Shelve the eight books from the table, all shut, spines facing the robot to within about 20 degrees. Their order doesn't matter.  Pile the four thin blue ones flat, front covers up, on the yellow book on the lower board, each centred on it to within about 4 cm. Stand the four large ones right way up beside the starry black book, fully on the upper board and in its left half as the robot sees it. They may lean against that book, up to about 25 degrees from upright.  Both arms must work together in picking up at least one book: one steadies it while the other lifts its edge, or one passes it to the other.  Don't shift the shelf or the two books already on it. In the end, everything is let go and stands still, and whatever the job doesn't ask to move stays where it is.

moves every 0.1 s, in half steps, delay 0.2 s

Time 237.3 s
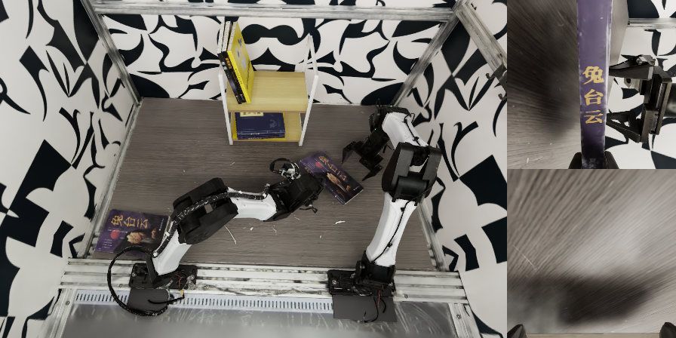C560 R597715372478596481565500424090 L563701356568540561531409526012

hold
R500498500 L478482509521496520490
R501494502502500499500 L456462518544492538490
R502488504506500498500 L429422516564486556490
R502482504506500498500 L409394509574484565490
R502474504508500499500 L393384503574480576490
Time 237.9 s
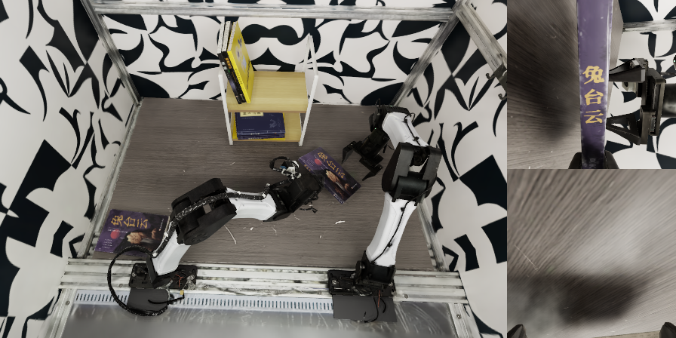C560 R597714372478596481565500424090 L561698358564538567537409516012

R500468506510500498500 L387390503573476585490
R500460506514500497500 L380400503568470593490
R500452506516500496500 L375412501564464599490
R501446508518500497500 L369412497556458605490
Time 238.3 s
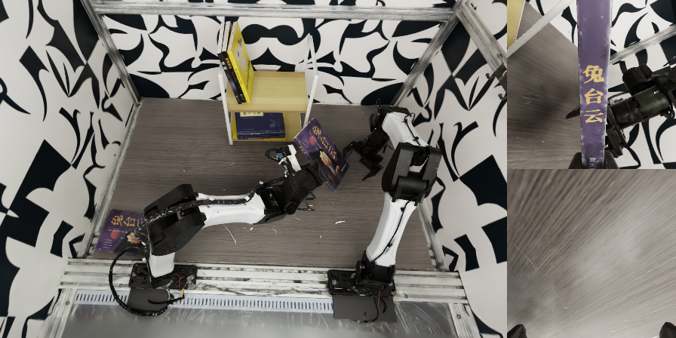C560 R597714372478596481565500424090 L549671358551522583558420486012

R500444506518500497500 L370408493552456606490
R502448506516500496500 L371398490542452604490
R502448504516500496500 L374388489536450600490
R502448504516500496500 L400404500525456587490
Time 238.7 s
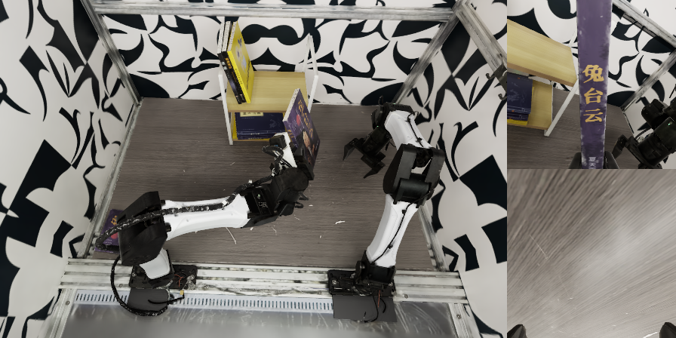C560 R597710373478597485565503424090 L533649356528508596586453479012

R502444506518500497500 L429416512518466575490
R502452506516500496500 L457444552509480553490
R502460504514500497500 L473470587502490538490
R502470504510500498500 L485498632498496527490
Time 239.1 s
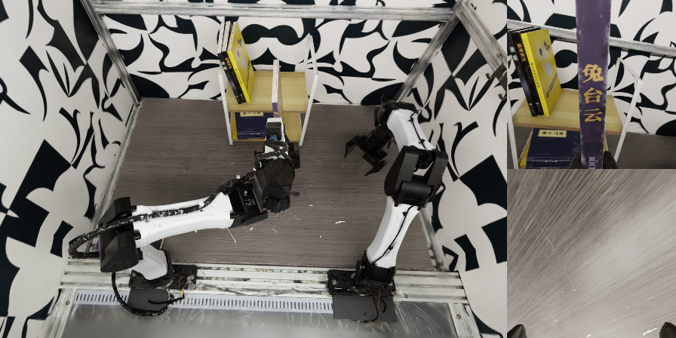C560 R597706374479597490565506424090 L517627356505497600599486494012

R501472502510500498500 L505524656495502524490
R502472504510500498500 L530560658489510526490
R502472504510500498500 L542588656486516529490
R502476504508500499500 L540594650485518526490
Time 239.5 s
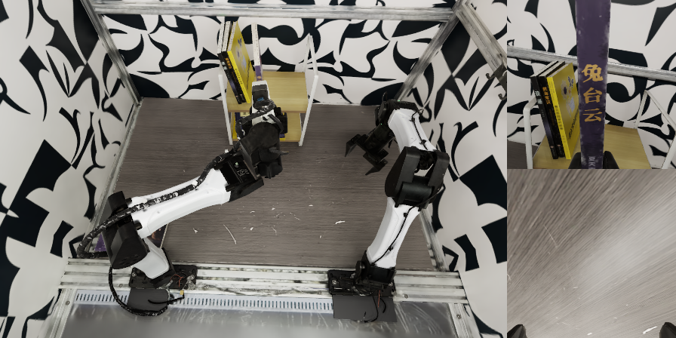C560 R597705374479597490565506424090 L508618374495492600599485504012

R501486502 L532586647484516519490
L524570648487516512490
L519560648490514506490
L504566632493512503490
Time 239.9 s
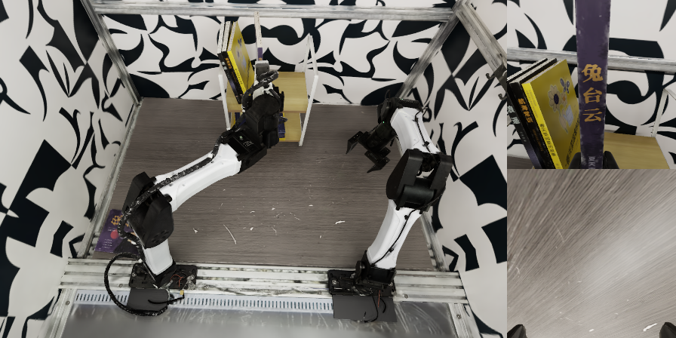C560 R597702374480598494565509425090 L508626398495494600600492504012

L490576619492510501490
L483588587489510500490
L485582564490510497490
L495574541494510496490
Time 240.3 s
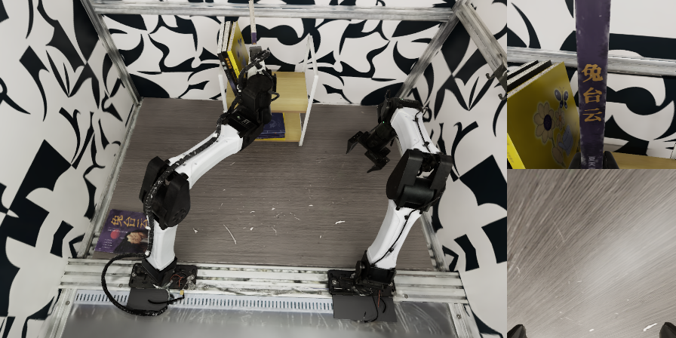C560 R597702374480598494565509425090 L504630417495495600600492505012

L502576527494508496490
L508590520489508500490
L510592520488506503490
L510582520488506503490
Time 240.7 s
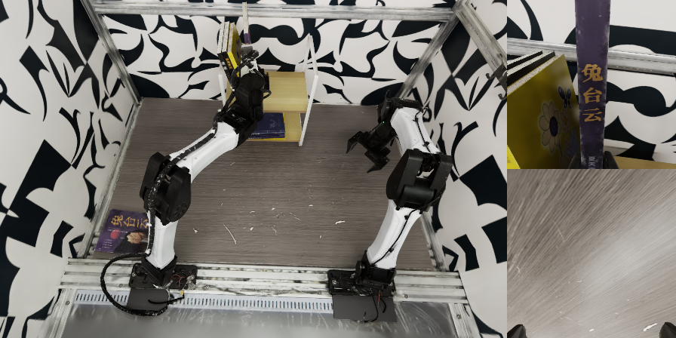C560 R597702374480598494565509425090 L500634421496494600599489503012

L508570519489504505490
L508566519489504505490
L508566519489504505490
L506568519487504505490
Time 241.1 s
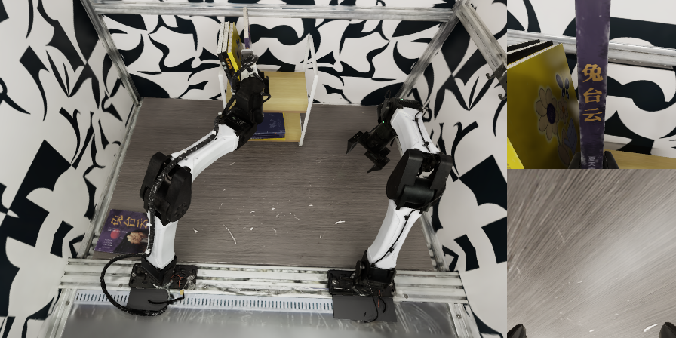C560 R597702374480598494565509425090 L501637421497494600599488502012

L506570519487502505490
L514562518487502505514
L519546514491502506513
L517526506495500504519
L519522503495500504509
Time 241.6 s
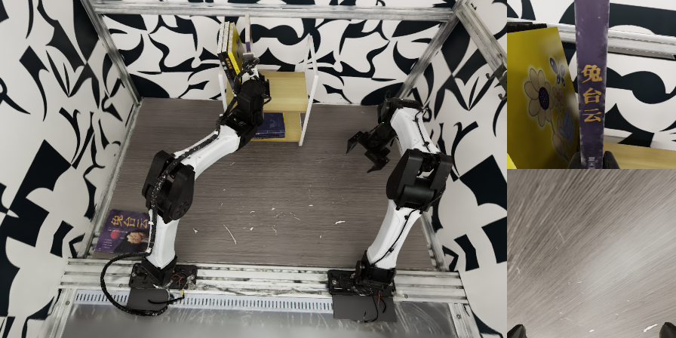C560 R597702374480598494565509425090 L502641422498496600599488501024

L515526490493498505507
L508530477491496506500
L507530443490496506500
L504532410487496510500
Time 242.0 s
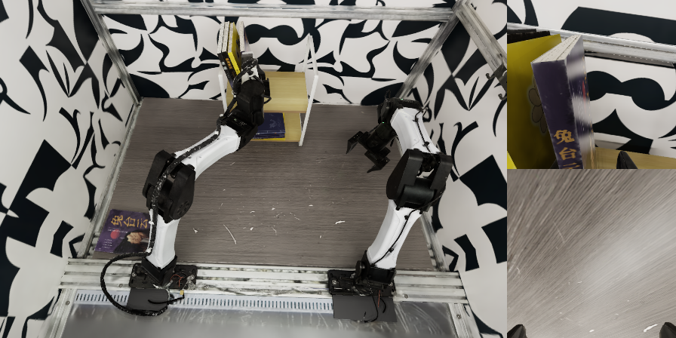C560 R597702374480598494565509425090 L501640422497493600599485502033

L509512369489500509513
L513486346494504507513
L508484387496504506507
L500498442495500509500
